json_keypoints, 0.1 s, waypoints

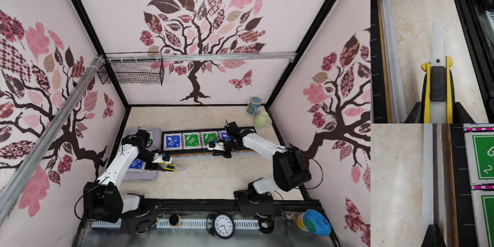R 229 -135 88, 1 63 -78, 100 -5 -2, 2. L 164 155 149, -17 -61 -77, -96 29 -1, 40. Camera -148 54 902, 61 -4 -79, -10 -99 -3
{"right": {"points": [227.7, -209.9, 181.7, 218.0, -134.0, 88.6, 240.2, -135.0, 88.1]}, "left": {"points": [185.3, 228.3, 241.4, 135.8, 163.7, 148.3, 193.0, 146.6, 149.0]}}

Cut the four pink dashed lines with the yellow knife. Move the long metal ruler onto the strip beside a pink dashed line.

{"right": {"points": [225.8, -210.1, 199.4, 220.8, -133.3, 106.8, 240.7, -134.4, 106.9]}, "left": {"points": [182.8, 228.9, 252.6, 153.8, 157.6, 160.0, 173.0, 152.1, 160.3]}}
